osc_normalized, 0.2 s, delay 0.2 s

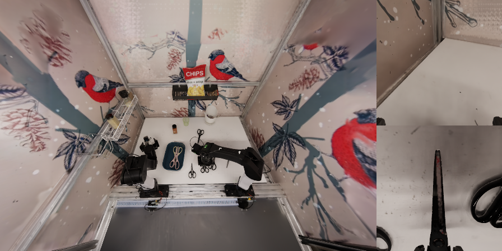R 166 -63 68, -3 -3 -100, 1 -100 3, 21. L 354 396 117, 88 43 -20, 43 -90 -3, 86. Camera -120 59 894, 64 0 -77, -1 -100 -1

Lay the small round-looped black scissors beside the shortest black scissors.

[0.007, 0.007, -0.086, 0.013, -0.007, -0.003, 1.00, 0.000, 0.000, 0.000, 0.000, 0.000, 0.000, -1.00]
